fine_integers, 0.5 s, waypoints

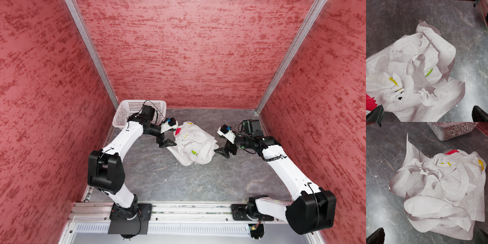R 280 -140 223, 33 73 -60, 91 -41 0, 90. L 320 98 223, 6 -82 -57, -100 -9 1, 90. Camera -125 56 883, 64 -1 -77, 0 -100 1
28041,-14022,22338,-20506,-13269,-10247,9048,32004,9768,22299,17279,-15710,8859,8984

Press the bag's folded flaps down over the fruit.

27405,-15653,23603,-21542,-11876,-10989,9040,32004,9768,22296,17265,-15710,8873,9078
